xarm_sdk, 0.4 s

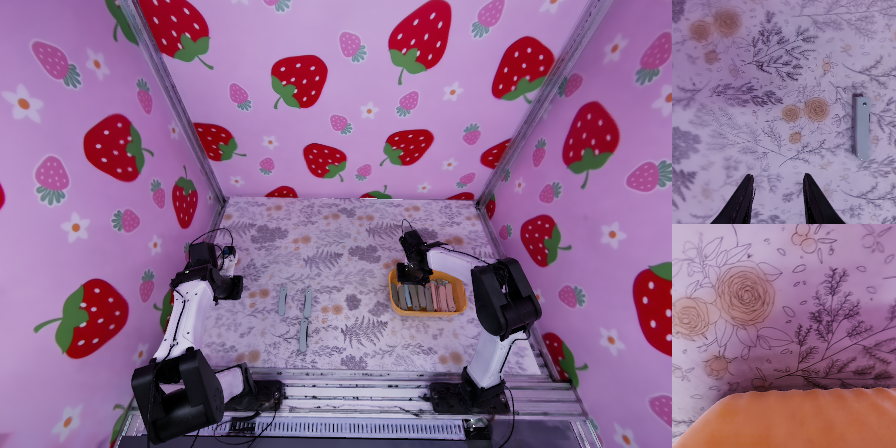R 356 -193 23, 24 -1 -97, -3 -100 0, 21. L 261 368 126, 36 -1 -93, -1 -100 1, 34. Camera -104 52 895, 63 1 -78, 1 -100 0
right.set_servo_cartesian([355.8, -192.9, 23.3, 179.7, -13.8, -1.5])
right.set_gripper_position(193)
left.set_servo_cartesian([261.0, 367.7, 126.1, 179.4, -21.1, -0.2])
left.set_gripper_position(311)

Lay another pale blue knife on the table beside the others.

right.set_servo_cartesian([340.3, -194.0, 90.1, 179.7, -13.7, -1.5])
right.set_gripper_position(0)
left.set_servo_cartesian([261.0, 367.6, 126.2, 179.4, -21.2, -0.3])
